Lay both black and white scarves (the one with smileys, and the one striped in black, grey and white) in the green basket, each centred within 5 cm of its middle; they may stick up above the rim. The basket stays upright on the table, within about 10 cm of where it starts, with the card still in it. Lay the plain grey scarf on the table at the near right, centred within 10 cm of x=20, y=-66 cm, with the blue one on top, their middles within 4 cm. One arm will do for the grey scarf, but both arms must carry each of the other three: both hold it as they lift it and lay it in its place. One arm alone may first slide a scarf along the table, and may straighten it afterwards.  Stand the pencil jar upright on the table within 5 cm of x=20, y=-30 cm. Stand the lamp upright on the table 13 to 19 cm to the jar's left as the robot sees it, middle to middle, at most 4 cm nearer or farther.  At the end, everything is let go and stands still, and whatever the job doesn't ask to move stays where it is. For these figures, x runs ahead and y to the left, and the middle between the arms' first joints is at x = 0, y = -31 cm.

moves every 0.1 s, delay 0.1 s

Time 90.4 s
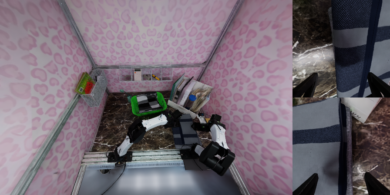C550 R609703334484590541599517501080 L558703334537592510593463501088

R497466502503502499500 L470476499504501505500
R495477502503504499500 L457482502508502505500
R494486502503504500500 L456489504509502505500
R495489505504504499500 L456495507511502504500
R498491507505505498500 L458500513512501503500
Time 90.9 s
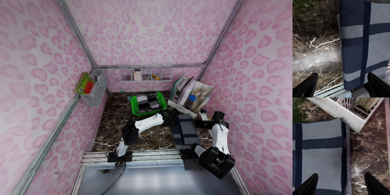C550 R609693336487588546599515500080 L548692332535592515594465495088

R499492510507505497500 L453505514513502504500
R500495508506505497500 L466502513511501503500
R501498508505505496500 L468499514512502501500
R502498509505506496500 L466499514513502501500
R503497511507506495500 L456503512514502503500
